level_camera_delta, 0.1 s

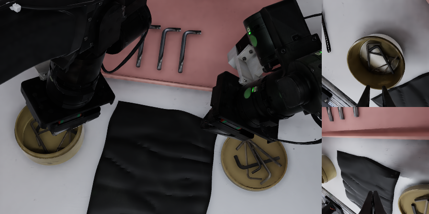R 88 651 292, -52 85 9, 83 53 -15, 0. L -123 632 279, -26 96 -11, 82 28 50, 16. Camera 701, 2 90 44, 100 -3 0

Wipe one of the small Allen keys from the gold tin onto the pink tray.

R499501496498499503500 L493497493497498503499
